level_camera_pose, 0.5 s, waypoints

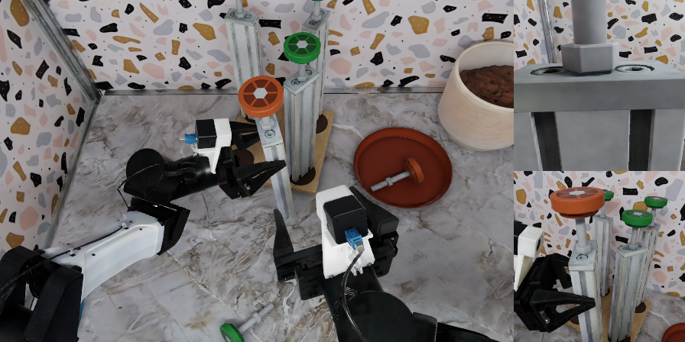R 36 448 214, -26 11 96, 96 -2 27, 86. L -19 533 364, 96 -22 19, 21 7 -97, 61. Camera 853, -7 85 52, 100 8 0
R509612303474511596596498527086 L495633341596478519521507403061

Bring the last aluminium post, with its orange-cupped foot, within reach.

R509612303474511596596498527088 L499629337596472503508519402020
